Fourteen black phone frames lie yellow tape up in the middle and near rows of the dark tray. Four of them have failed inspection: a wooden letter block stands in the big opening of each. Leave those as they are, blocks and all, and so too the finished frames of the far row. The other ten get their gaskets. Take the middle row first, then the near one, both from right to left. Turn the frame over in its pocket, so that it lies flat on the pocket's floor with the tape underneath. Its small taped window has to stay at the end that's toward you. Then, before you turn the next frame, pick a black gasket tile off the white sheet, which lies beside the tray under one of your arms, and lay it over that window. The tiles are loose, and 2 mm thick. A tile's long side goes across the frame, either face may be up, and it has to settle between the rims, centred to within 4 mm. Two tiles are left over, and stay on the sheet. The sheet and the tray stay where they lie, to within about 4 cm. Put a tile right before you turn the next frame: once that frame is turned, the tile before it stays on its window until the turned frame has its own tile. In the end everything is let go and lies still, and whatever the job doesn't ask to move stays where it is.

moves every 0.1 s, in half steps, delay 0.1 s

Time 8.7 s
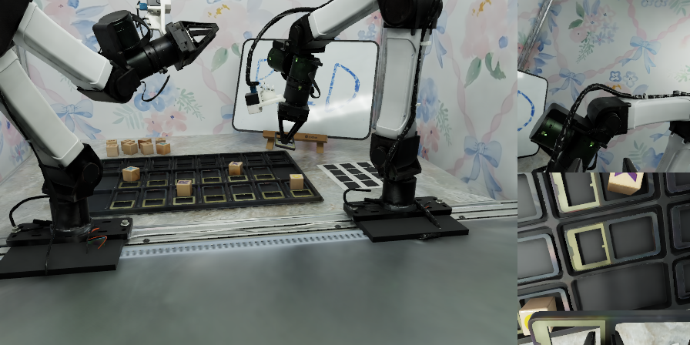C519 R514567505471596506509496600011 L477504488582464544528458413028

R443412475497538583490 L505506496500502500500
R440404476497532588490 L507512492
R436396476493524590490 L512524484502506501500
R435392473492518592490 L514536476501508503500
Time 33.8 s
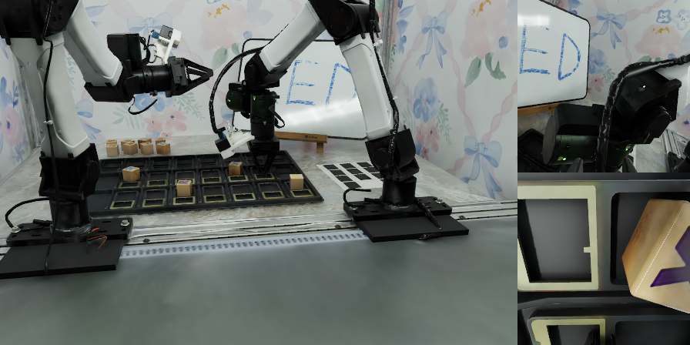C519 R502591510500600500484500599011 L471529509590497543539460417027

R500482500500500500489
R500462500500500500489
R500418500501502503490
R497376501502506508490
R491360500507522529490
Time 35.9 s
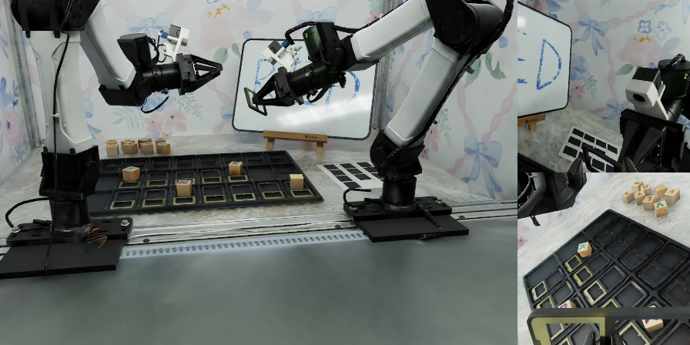C519 R496540504408531522534543584011 L479525514595487530521455413027

R484346480514470574490 L541462500503532486500
R490370481516470557490 L539472499501526489500
R495390476517472544490 L540482497499520493500
R499408477517476535490 L537492495498514495500
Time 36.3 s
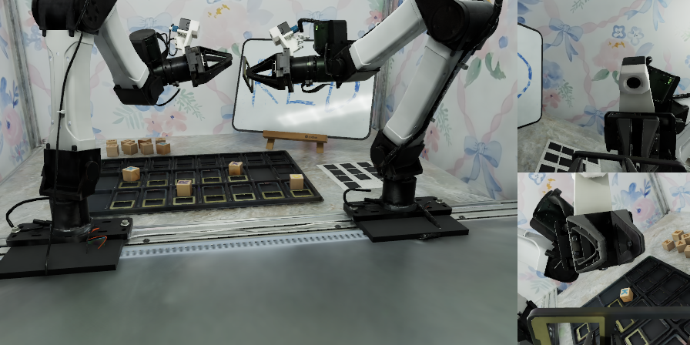C519 R493526504401504512512551585011 L485520515597481517507456410027

R503416479517478530490 L535502499497510496500
R504430484517484523490 L527506501497506498500
R507442488517490519490 L522508505
R507448488517494514490 L514506508
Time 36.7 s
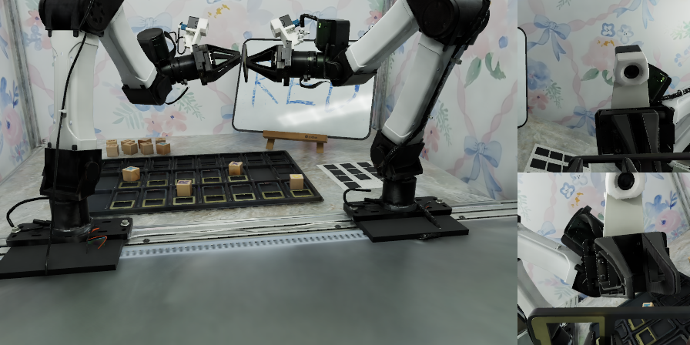C519 R493521502400495504501552586011 L489519513597480512502456410027

R507454492516496512490 L509506509
R507460495516498509490 L508508511
R506462497516500509490 L506508510
R506464497514500508490 L506506510
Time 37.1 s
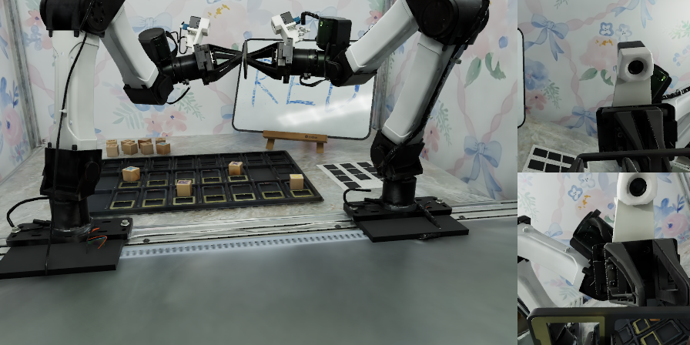C519 R493519501400493503499550587011 L489520514597480512502456410027

R504470497512500507490 L503502506
R504478497509500505490
R502488497
hold
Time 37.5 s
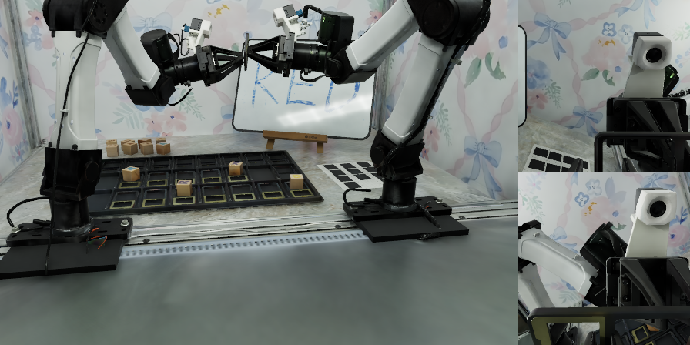C519 R493515501401490502497545589011 L490520515597480513502455411027

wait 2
R499504502
R499504502
R499504502
R499504502
R499504502
R499504502
R499504502
R499504502
hold
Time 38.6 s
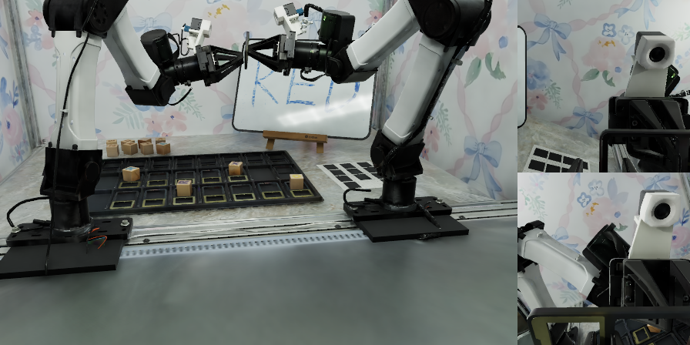C519 R493515501401490501497545589011 L490520515597480513502455411027

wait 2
L508502498500500500494
L516502500500500500494
L519502499
L517504503
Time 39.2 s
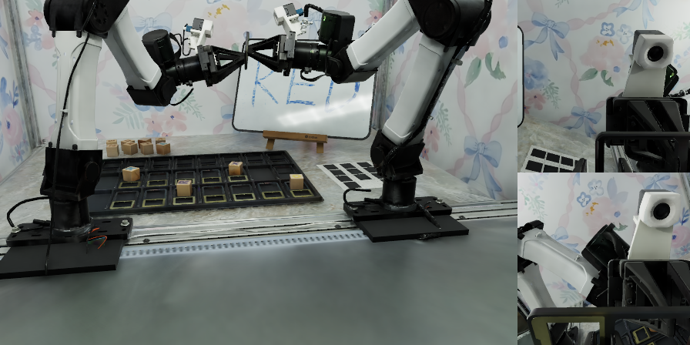C519 R493515501401490501497545589011 L492520514597479511501455411022

L509504505
L503506506
L501506507
L501506507
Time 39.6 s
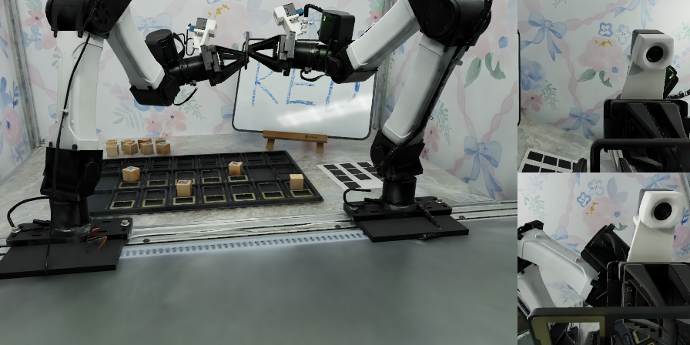C519 R493515501401490501497545589011 L493519514597479511501455411022

L501506507
L500506504
L500506504
L501504503
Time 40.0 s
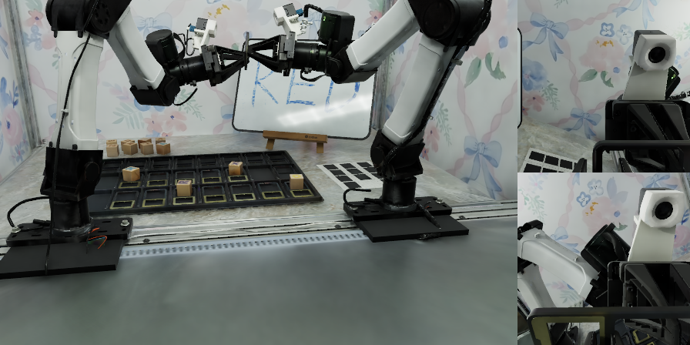C519 R493515501401490502497545589011 L493520514597479512502455411022

L499502502
hold
hold
hold
